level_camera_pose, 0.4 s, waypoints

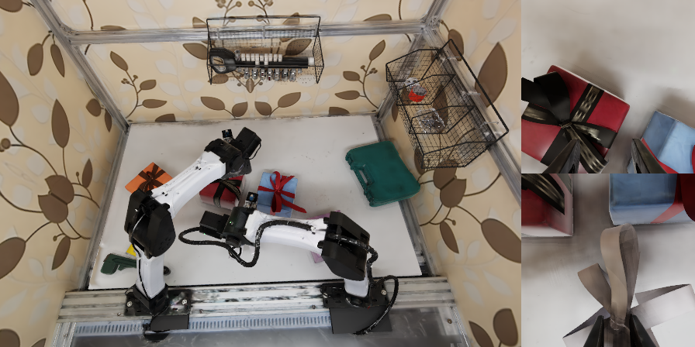R -60 842 286, 5 92 39, 96 6 -27, 22. L -105 796 488, -10 89 45, 97 -1 24, 44. Camera 951, -2 86 50, 100 2 0
R485710322505592539596506473022 L474699372490589545597499524044

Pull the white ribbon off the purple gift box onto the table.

R477731322505591541594510466000 L465694373480585548593502536046
